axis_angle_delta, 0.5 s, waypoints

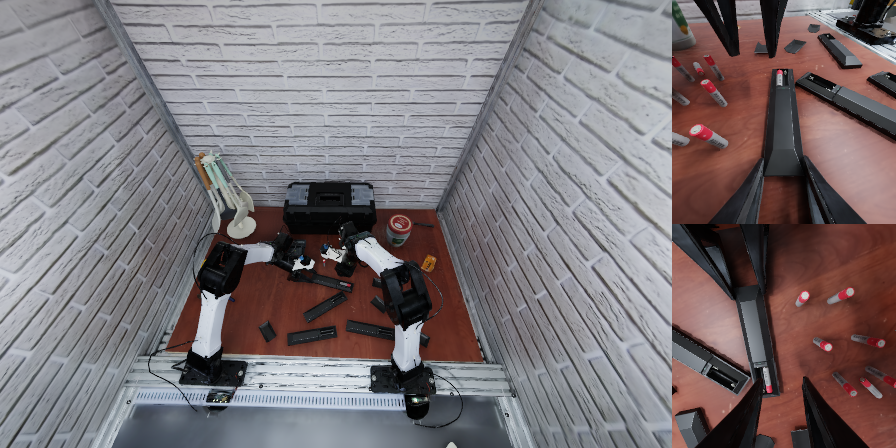R 358 -107 73, 10 28 -95, 93 -37 -1, 41. L 355 18 13, -21 -84 -51, -97 24 0, 40. Camera -112 -102 932, 63 2 -77, 3 -100 -1

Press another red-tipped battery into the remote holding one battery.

right position: 7.1 -0.6 4.0; rotation: 0.89 -0.35 -0.30 26.6; gripper: 4.2
left rotation: -0.45 0.79 -0.42 0.1; gripper: 3.0
